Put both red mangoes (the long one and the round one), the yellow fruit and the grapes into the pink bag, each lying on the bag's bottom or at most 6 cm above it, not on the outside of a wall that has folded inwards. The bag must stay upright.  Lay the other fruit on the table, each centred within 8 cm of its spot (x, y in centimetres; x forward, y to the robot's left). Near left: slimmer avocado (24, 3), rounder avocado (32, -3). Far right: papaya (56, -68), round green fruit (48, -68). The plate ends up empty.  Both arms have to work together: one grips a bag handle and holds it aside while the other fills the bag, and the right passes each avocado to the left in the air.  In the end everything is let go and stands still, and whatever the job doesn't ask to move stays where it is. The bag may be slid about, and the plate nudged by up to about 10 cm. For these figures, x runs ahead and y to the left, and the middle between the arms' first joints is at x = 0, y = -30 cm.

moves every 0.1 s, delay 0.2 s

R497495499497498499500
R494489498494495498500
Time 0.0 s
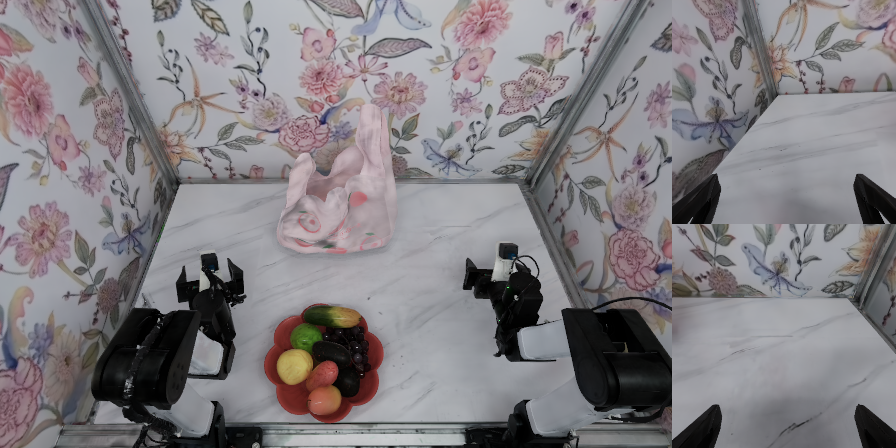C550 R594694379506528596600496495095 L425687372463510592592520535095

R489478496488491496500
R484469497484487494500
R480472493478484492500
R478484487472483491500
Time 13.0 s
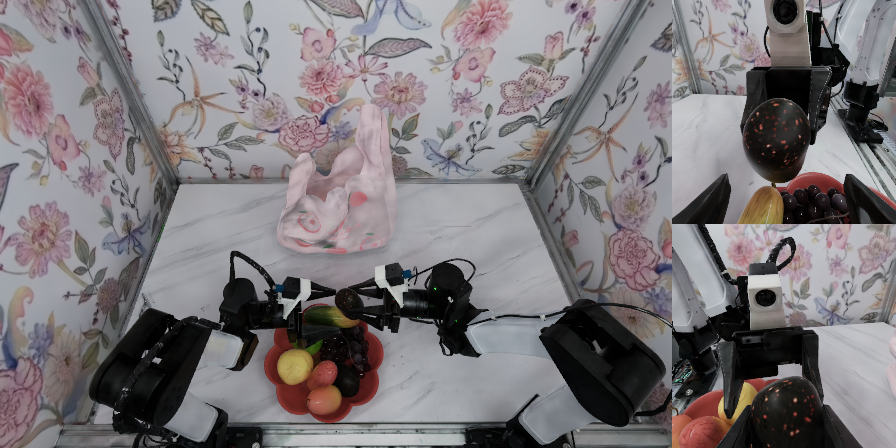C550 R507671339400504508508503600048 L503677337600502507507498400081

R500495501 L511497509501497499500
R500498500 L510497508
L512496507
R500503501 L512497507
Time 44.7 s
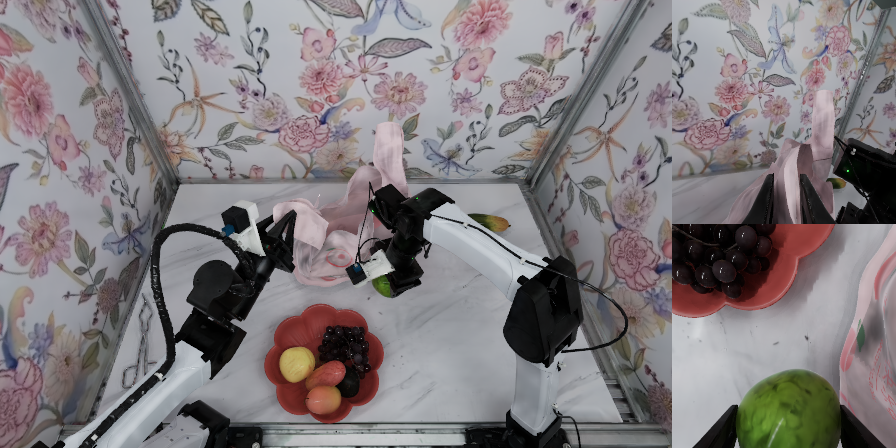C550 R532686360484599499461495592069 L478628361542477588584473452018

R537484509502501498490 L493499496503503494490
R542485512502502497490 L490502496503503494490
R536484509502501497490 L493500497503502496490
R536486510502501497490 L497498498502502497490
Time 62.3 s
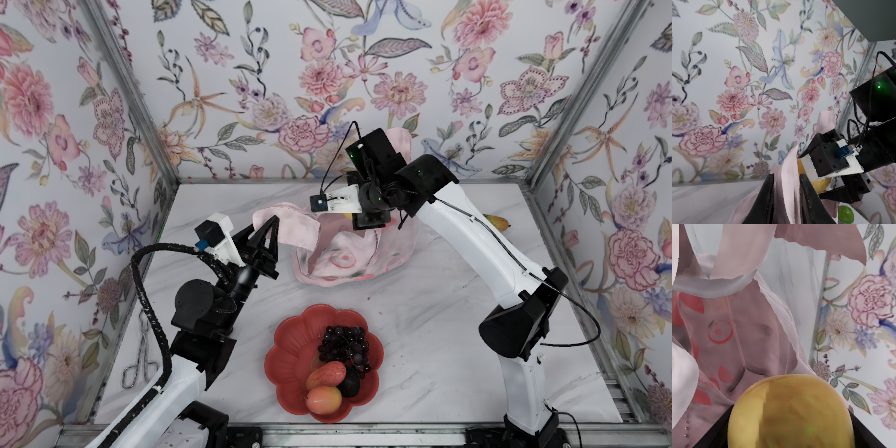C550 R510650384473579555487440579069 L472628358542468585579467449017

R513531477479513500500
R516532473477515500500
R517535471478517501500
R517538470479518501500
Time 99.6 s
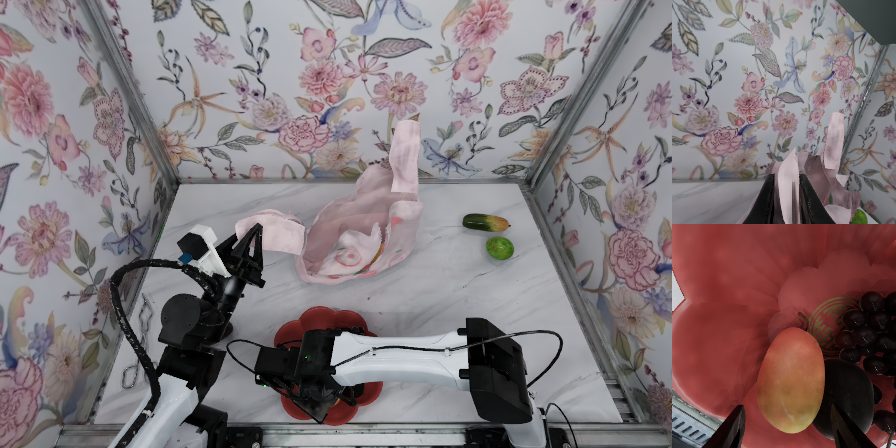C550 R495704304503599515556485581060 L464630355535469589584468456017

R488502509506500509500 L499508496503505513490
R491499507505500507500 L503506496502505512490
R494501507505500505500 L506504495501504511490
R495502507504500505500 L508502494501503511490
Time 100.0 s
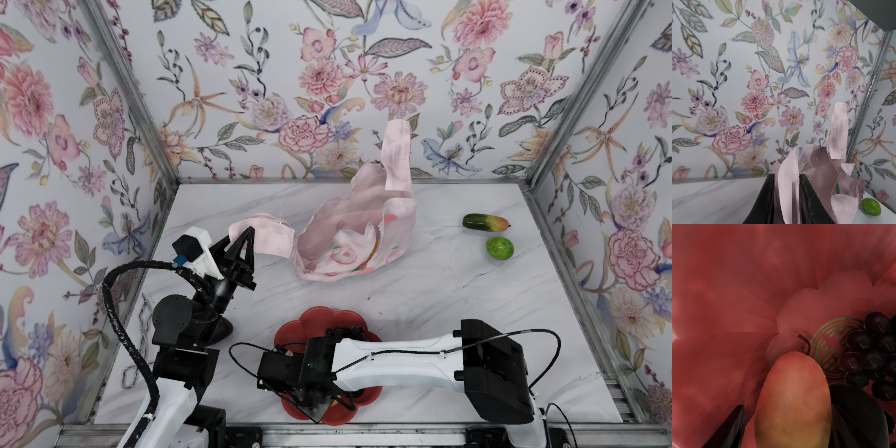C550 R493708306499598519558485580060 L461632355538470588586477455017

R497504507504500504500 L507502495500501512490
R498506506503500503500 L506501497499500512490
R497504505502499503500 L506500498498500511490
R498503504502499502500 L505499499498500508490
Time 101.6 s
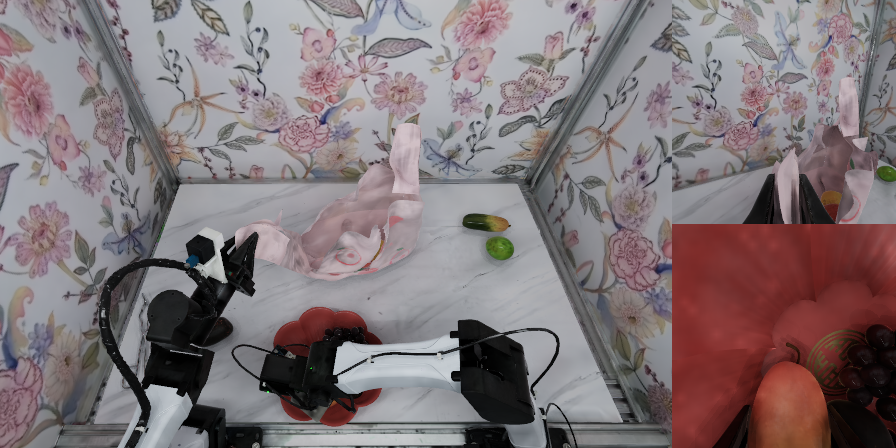C550 R492710307496597522558484580051 L463633353543479588589495455017

hold
hold
hold
R501488499 L502499494503500500490
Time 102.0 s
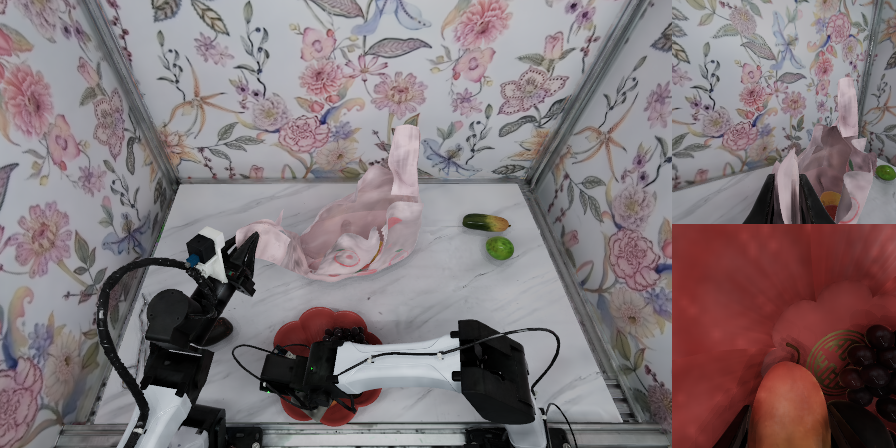C550 R492710307496597522558484580051 L464633353543479588589496455017

R503477498 L504500489505500500490
R505463496 L503501490504500500490
R507449495501499501500 L500507496
R508443494 L497510502
R515442497503495498500 L497511503
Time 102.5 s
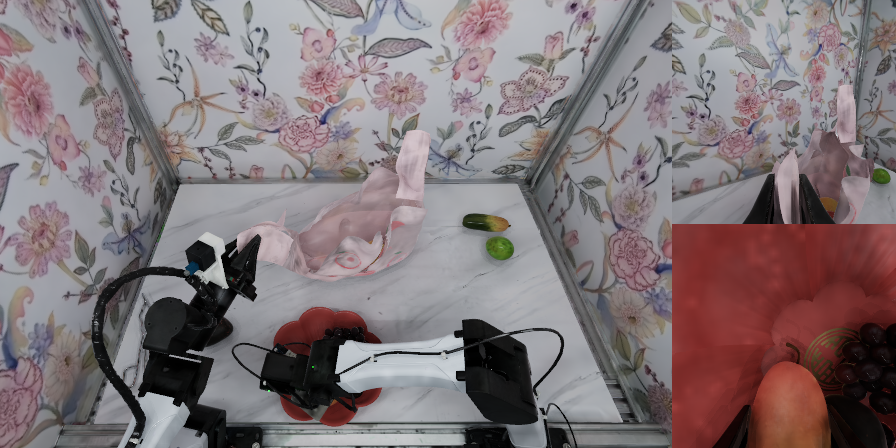C550 R492705307494597522558485580051 L465630349545475586588498453017

R520446499505491495500 L498511503
R523454499506489493500 L498511503
R526454501509484493500 L498507502
R527453503511480493500 L499503501
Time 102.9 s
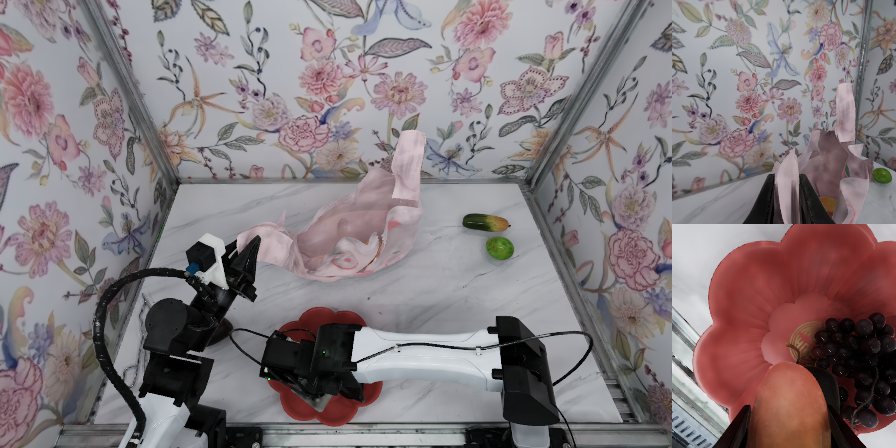C550 R494690308491596525554483582051 L465632350544476586589497454017

R522462502509484494500 L499502501
R522460503510482494500 L499502501
R522459505511480493500
R519466503509483494500
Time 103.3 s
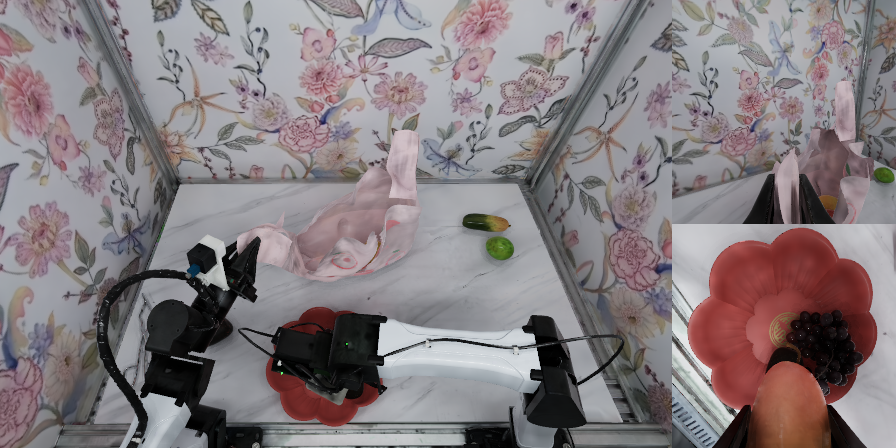C550 R499679310490594532541475588051 L465632350544475587589498454017

R519460504510482495500
R521456505511480495500
R518464503509484495500
R520460504510482495500
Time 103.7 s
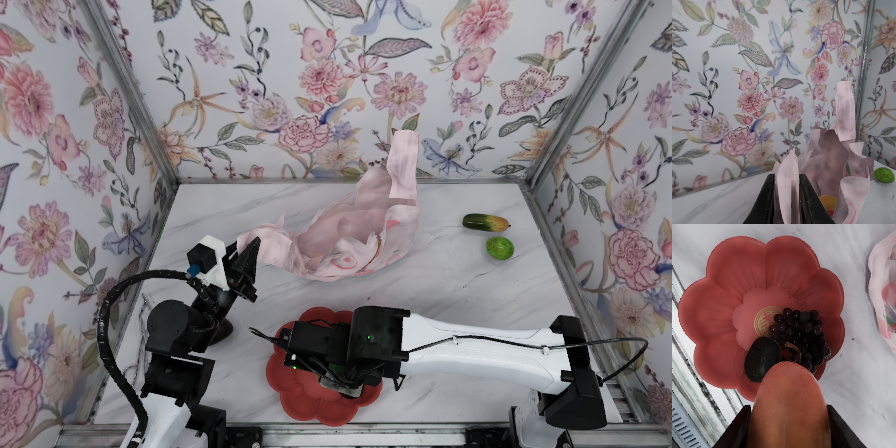C550 R504671312488592538524466591051 L465632350544475586589498454017

R522458505511481495500
R518466504509484495500
R520462506510483496500
R521459508511481495500
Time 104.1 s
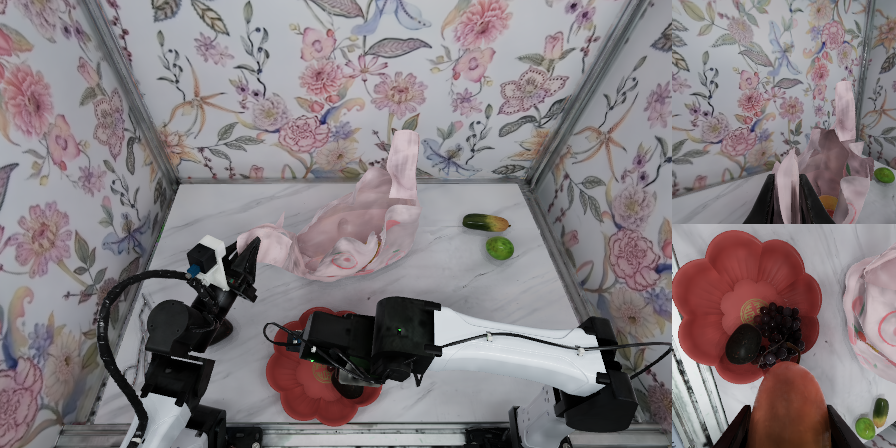C550 R509661313484589543507457590051 L465632350543475587589498455017

R518467506509484495500
R519464513509486495500
R520464520509486495500
R520465522509487495500
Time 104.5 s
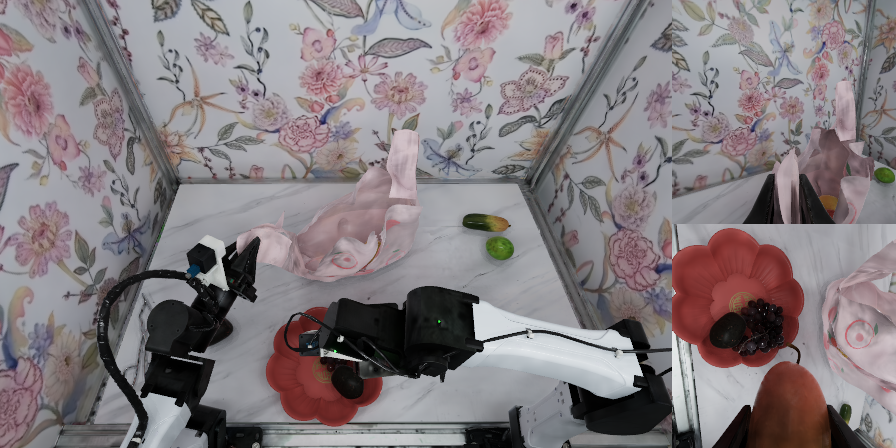C550 R512652315478585547492450586051 L464632350543475587589498455017

R520467527508489496500
R518469530507491496500
R515474531506493496500
R511479531504494497500
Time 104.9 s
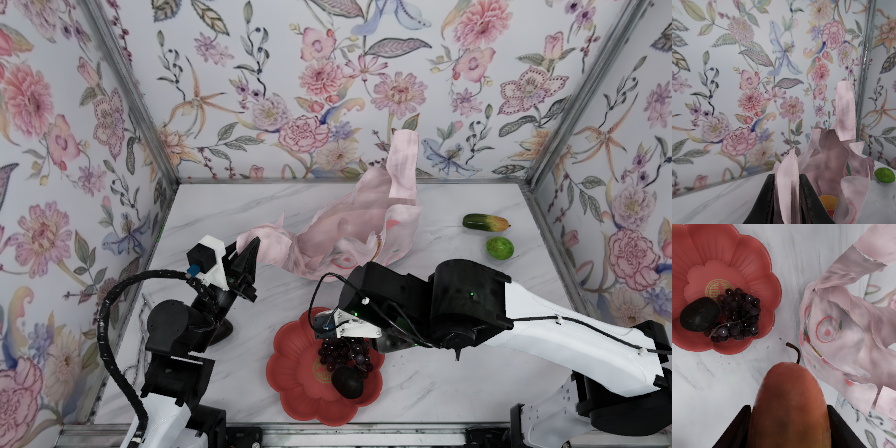C550 R517643325476582553484443581051 L464632350543475587589497455017

R507484532502495497500
R504488530501496497500
R500491529500496498500
R499493524499496498500
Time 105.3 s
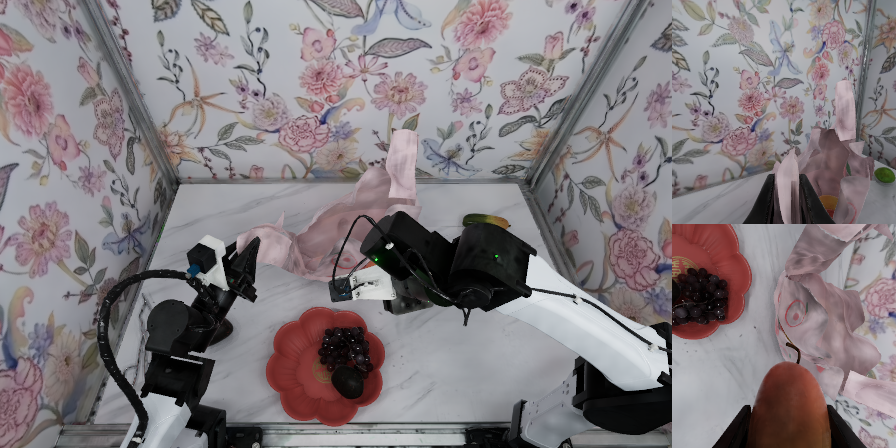C550 R521636338477579557482439577051 L464632350543475587589497455017

R498492522499497499500
R498493518
R498496512499497499500
R499498508498497499500
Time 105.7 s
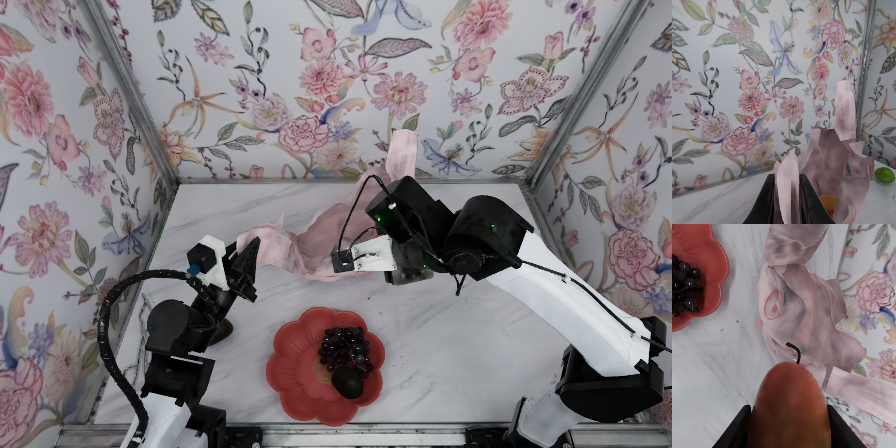C550 R522634347479578559482438576051 L464632350543475587589497455017

R499498506
R499498506
R499499506498499500500
R498499505
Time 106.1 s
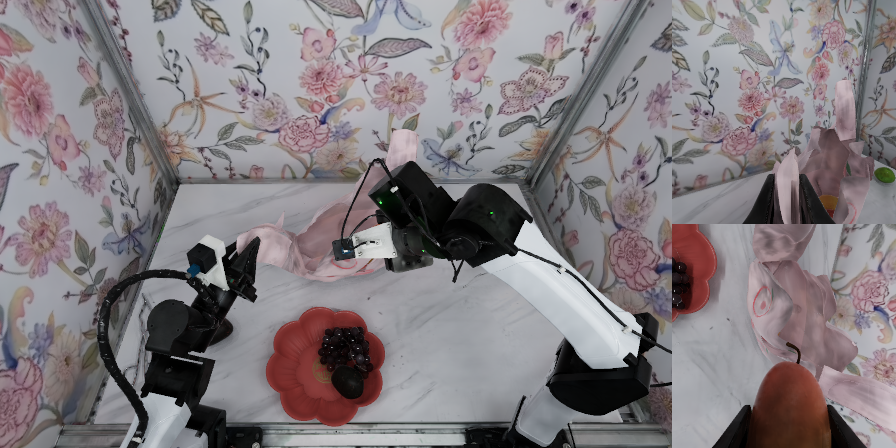C550 R523632351478578559481437575051 L464632350543475587589497455017

R498499505
R498499503
hold
R499502498498498499500
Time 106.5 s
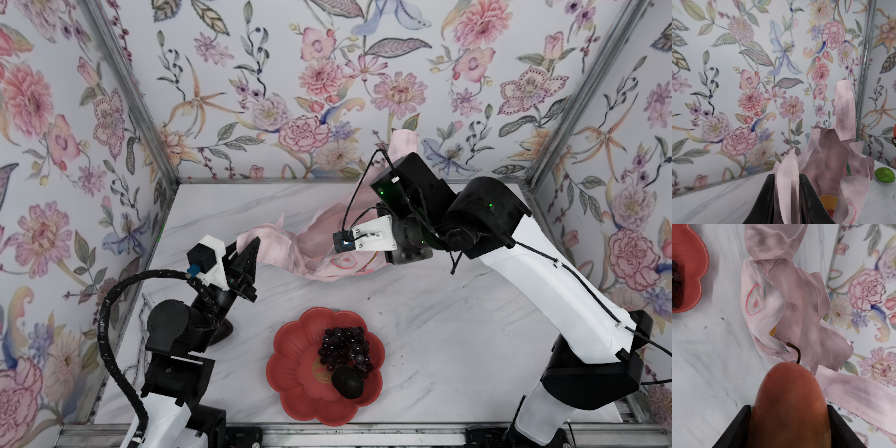C550 R523632354479577560481437575051 L464632350543475587589497455017

R498502497498498499500
R498502497
R499502498
R499501498
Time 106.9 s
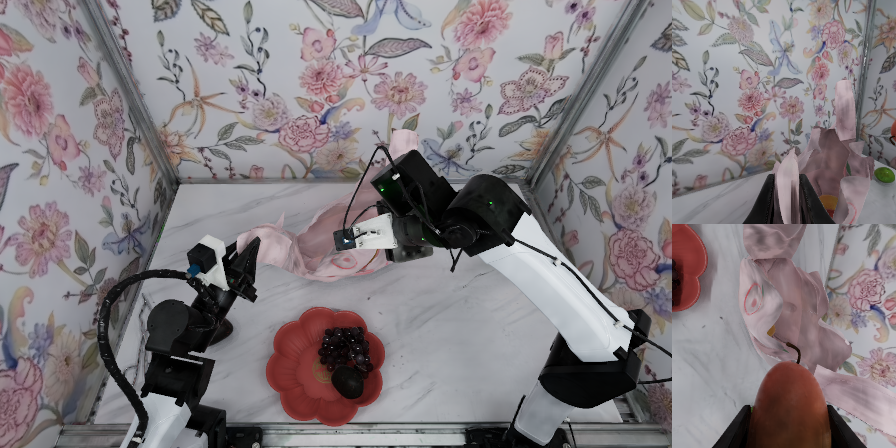C550 R523632353478578559480437575051 L464632350543475587589498455017

hold
hold
hold
hold
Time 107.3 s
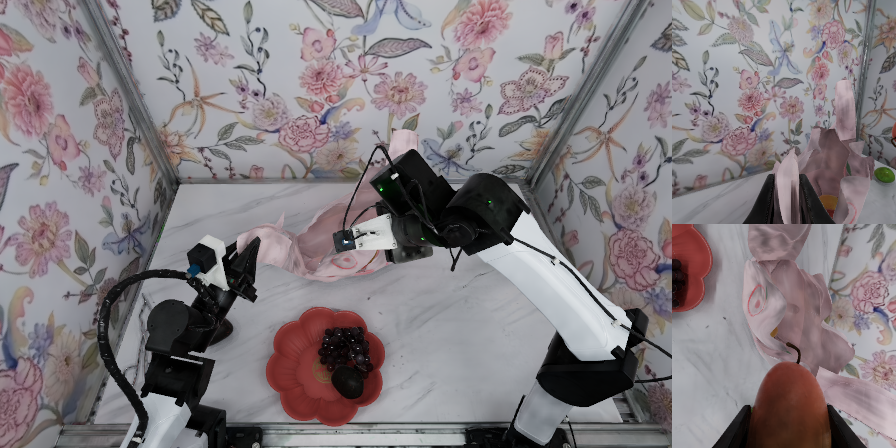C550 R523632353478579558479438576051 L464632350543475587589498455017

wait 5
R495502510501497500500
R490503520502494500500
R484505532504490499500
R479504540506486500500
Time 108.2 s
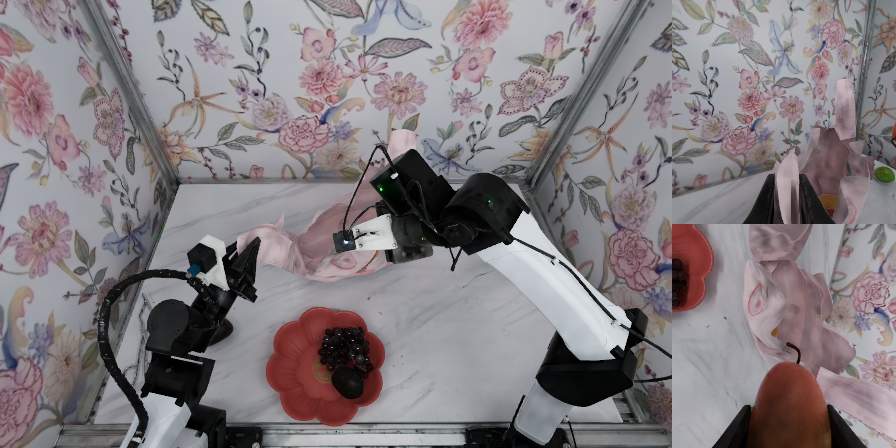C550 R522633354478579557477439576051 L465632350543476587589497455017

R476503542507484500500
R474501543508482501500
R475503538507483501500
R477508533504484500500
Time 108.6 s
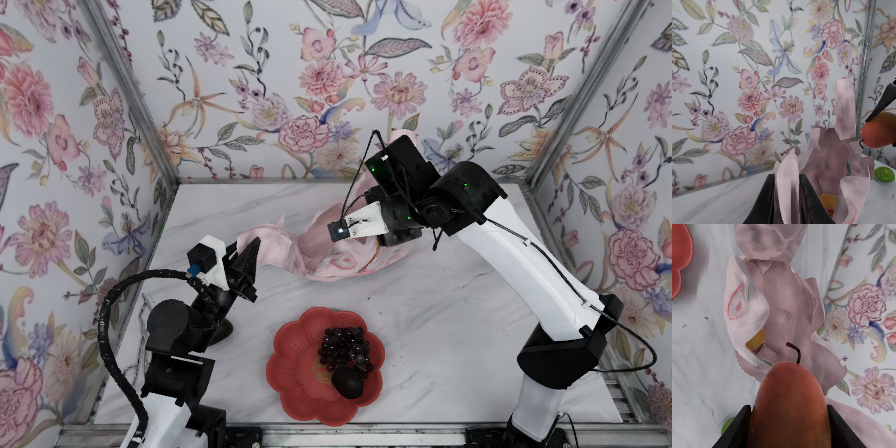C550 R518637367474578557467438571051 L465632350543476587589497455017

R483515521500489499500
R488521512496493498500
R494526503493497497500
R497528501491499496500
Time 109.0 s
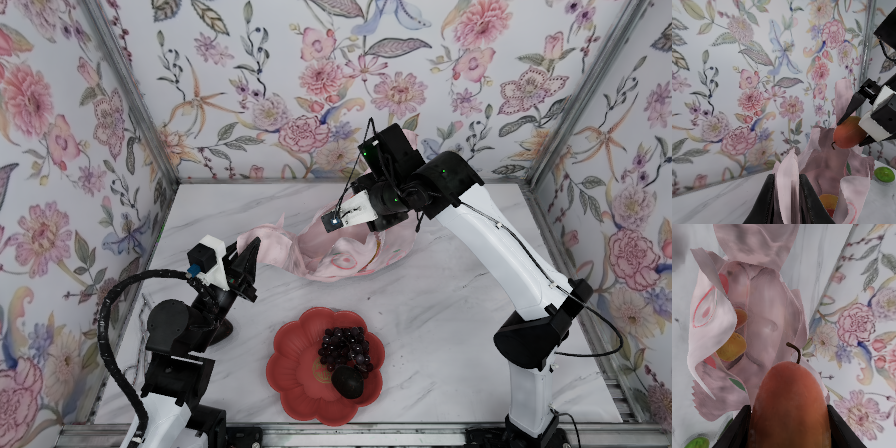C550 R513642376470579554458438567051 L465632350543476587589497455017

R501532496489504497500
R504536493487508498500
R507535486486515502500
R509532482487520505500
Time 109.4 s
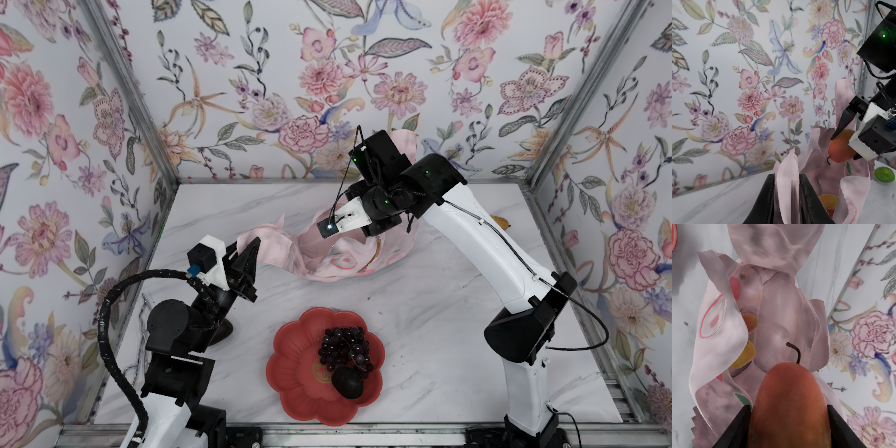C550 R512650376473584547457446572051 L465632350543476587589497455017

R509523481489524509500
R509509483493527513500
R505500485497528515500
R504500487498528515500
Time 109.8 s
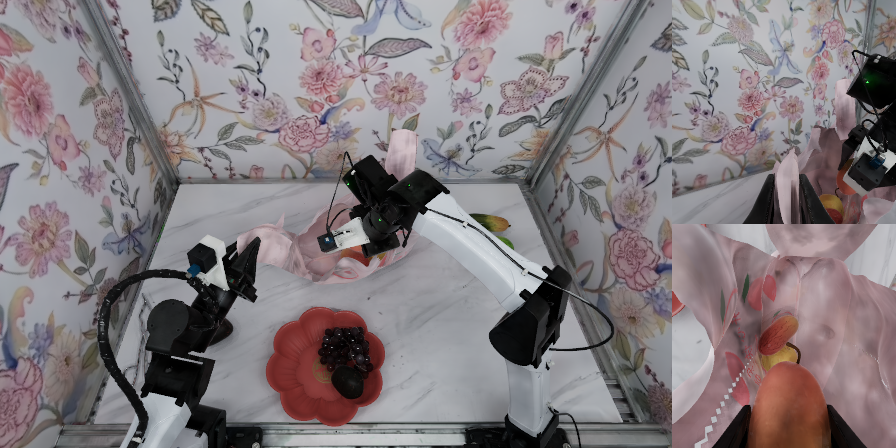C550 R516665371482591537473459587051 L465632350543476587589497455017

R503504489498528514500
R503507491497529513500
R503515499498527512500
R503521508500524512500
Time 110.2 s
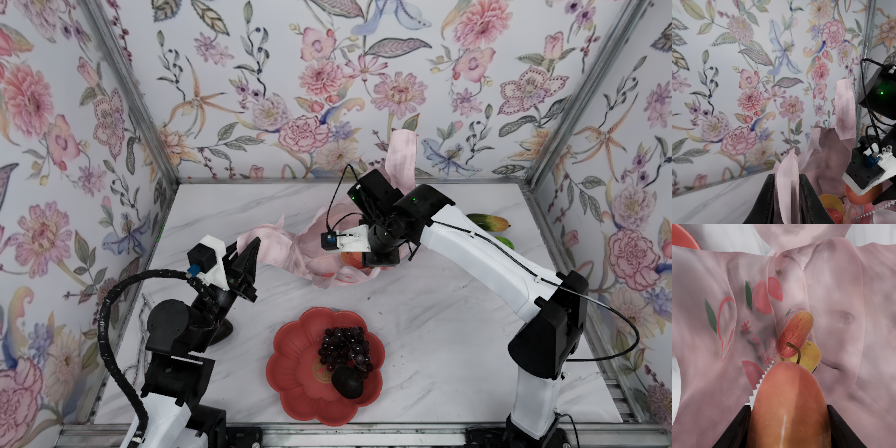C550 R518669366483592536500463593051 L465632350543476587589498455017

R502525518501520513500
R500524526501516515500
R496521533501512516500
R491523535500509517500
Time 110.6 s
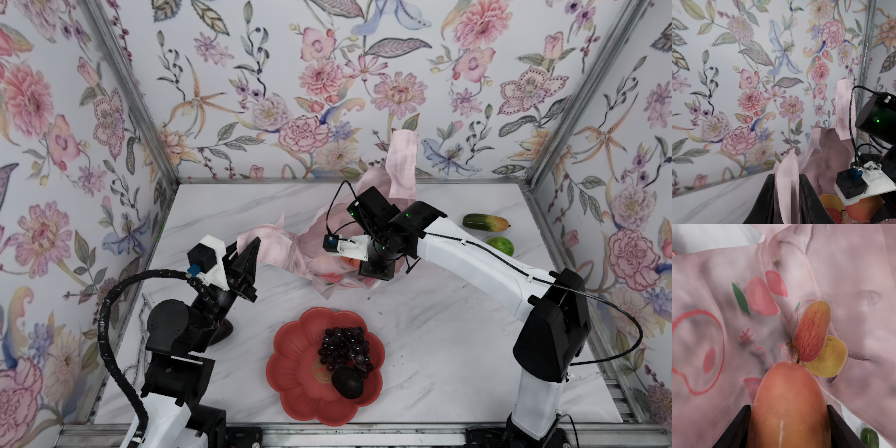C550 R520680368484592536521467592051 L465632350543476587589498455017

R485529534499505514500
R483534531497502511500
R485525522498501508500
R486516520500499507500
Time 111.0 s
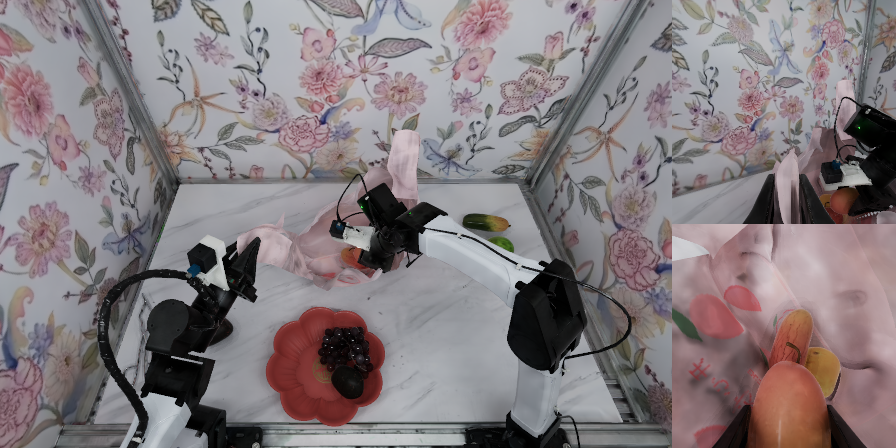C550 R519688379476590537531471590051 L465632350543476587589498455017

R485505521503498507500
R484502522504498506500
R487505521504498505500
R491504514503498503500
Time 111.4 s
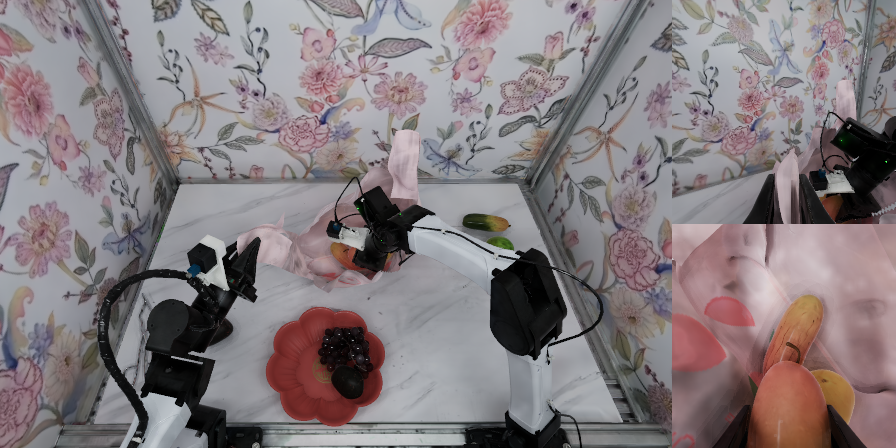C550 R516694384472589536532473591051 L465632350543476587589498455017

R492503511503497502500
R492501511503497502500
R491501512504497502500
R492503512503497502500
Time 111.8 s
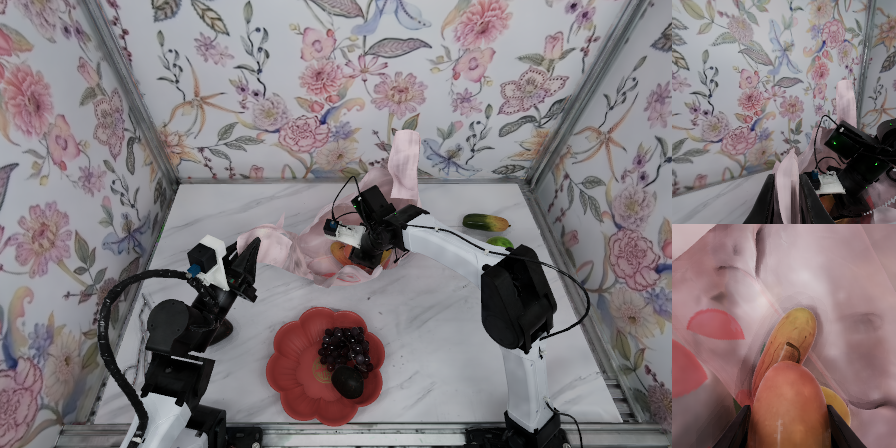C550 R514696387471588537531472591051 L465632350543476587589498455017

R492504511503497502500
R492503511503497502500
R494501510503497502500
R495499508502498502500
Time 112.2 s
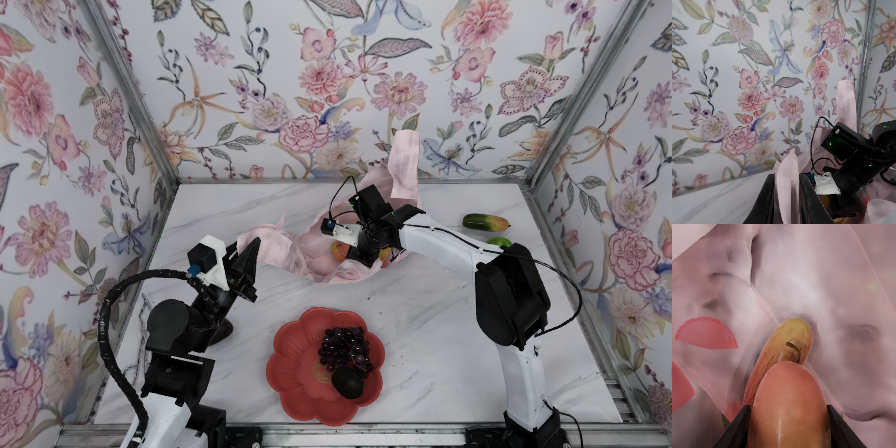C550 R512697389470588538529470591051 L465632350543476587589498455017

R496498506502498502500
R497498505
R497499504
R498500504
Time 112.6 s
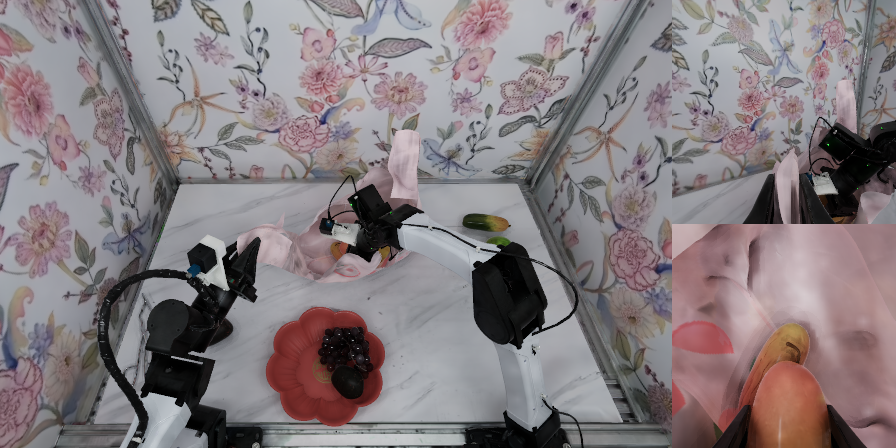C550 R511697390470587539527469591051 L465632350543476587589498455017

R498500504
R498500503
hold
hold
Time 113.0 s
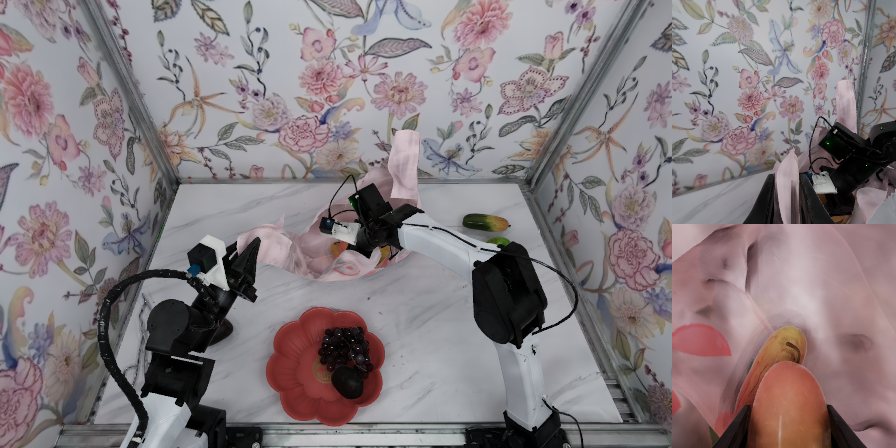C550 R511697391468586539527469591051 L465632350543476587589498455017

hold
hold
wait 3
R500500499500500500520
R500500499500500500520
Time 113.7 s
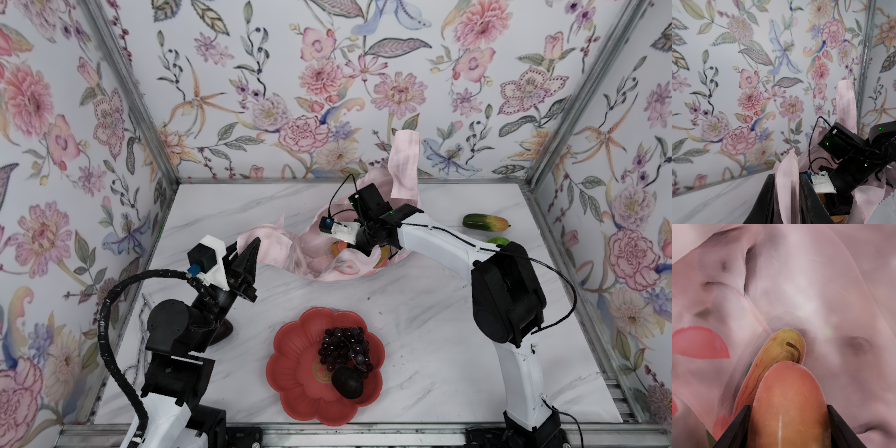C550 R511697391468586539527469591051 L465632350543476587589498455017

R500500499500500500513
hold
hold
hold
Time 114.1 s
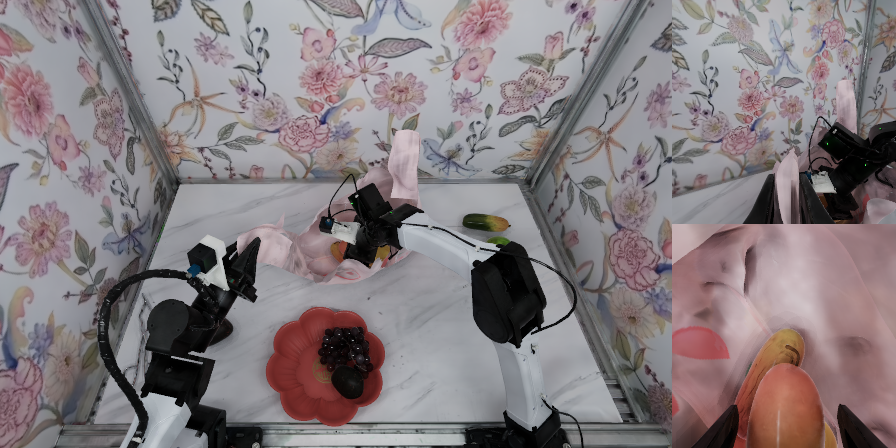C550 R511697391468586539527469591070 L465632350543476587589498455017

R505492491499501498500
R510484484498502497500
R516467474499502493500
R522450467501501491500
R521434464505498489500
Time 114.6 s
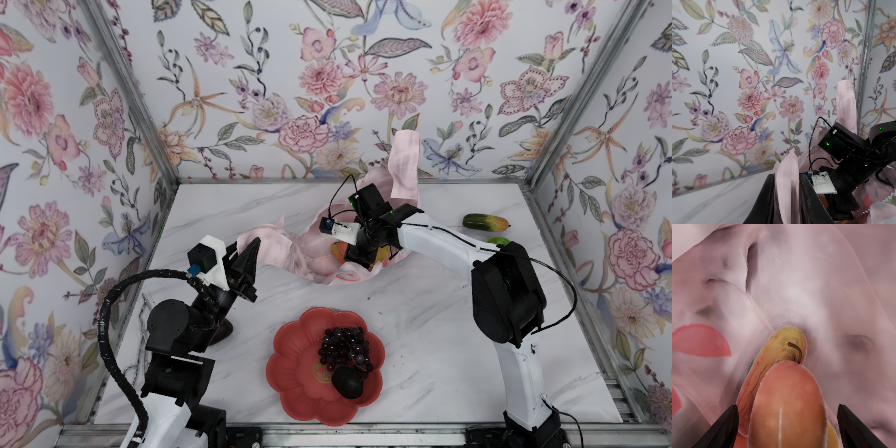C550 R512697390470588538527470591070 L465632350543476587589498455017

R518428464508495488500
R514429470509490486500
R513434474510487484500
R511440478510484482500
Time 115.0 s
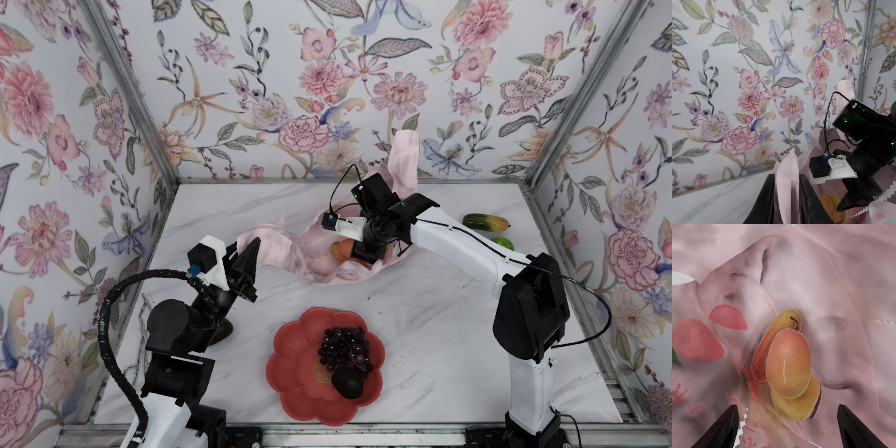C550 R515676382474587543520461590070 L465632350543476587589498455017

R511444479510481481500
R511445479510479482500
R511450480510478482500
R517460469506481483500
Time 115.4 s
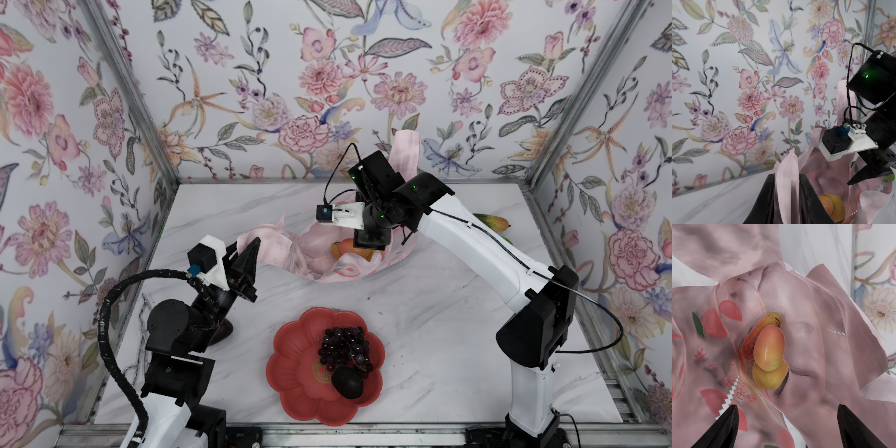C550 R514655378474583550500448585070 L465632350543476587589498455017

R520468459503484484500
R525482452499490487500
R531485448499494491500
R534483449499497495500
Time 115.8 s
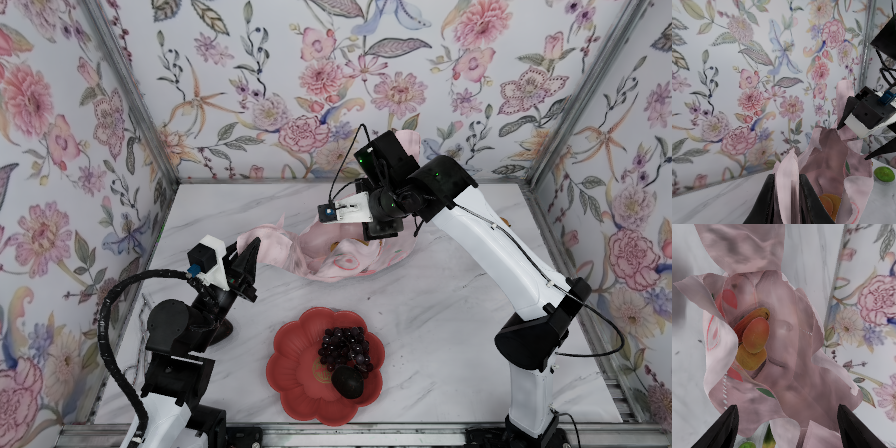C550 R515644370475582551479444580070 L465632350543476587589498455017

R536491453500499497500
R533501457
R532513459499501497500
R521507472
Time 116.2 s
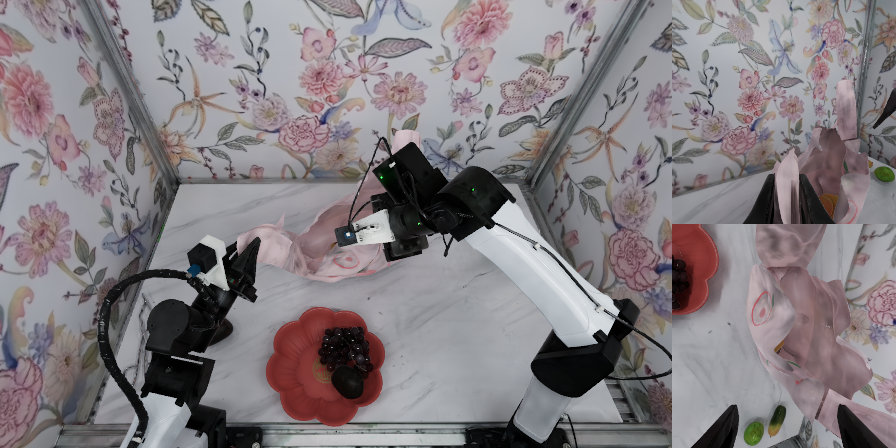C550 R525641355476584548474447580070 L465632350543476587589498455017

R509510475496505501500
R500516474492507502500
R497522472489507501500
R490525473485509501500
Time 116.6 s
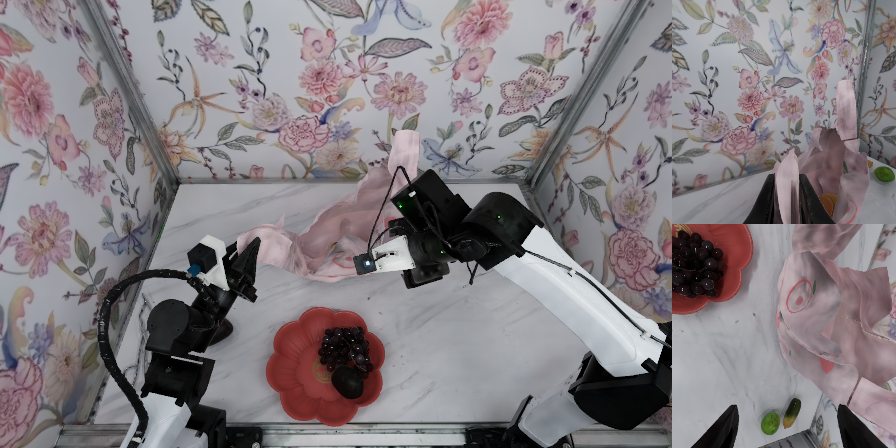C550 R529645346477586545474450583070 L465632350543476587589498455017

R483524474482510502500
R484522479483509501500
R480526479480509501500
R479525477479510501500
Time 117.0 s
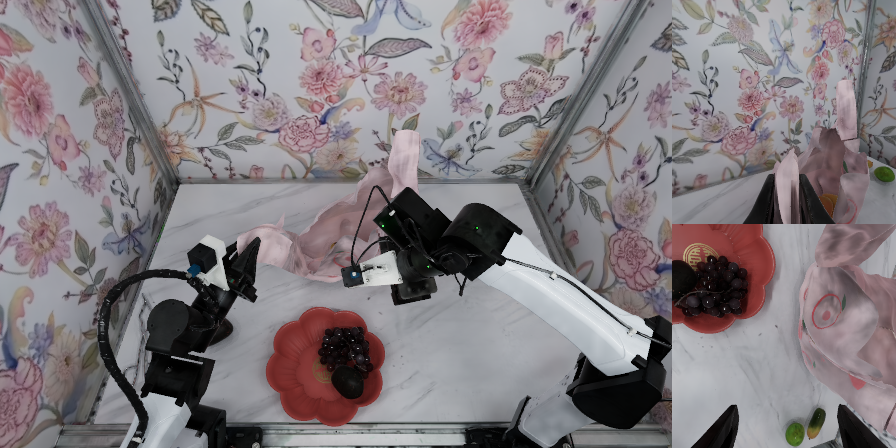C550 R523653341478591534480462590070 L465632350543476587589498455017

R482519478482509501500
R481523479481509500500
R481528480479509499500
R484524482481508499500
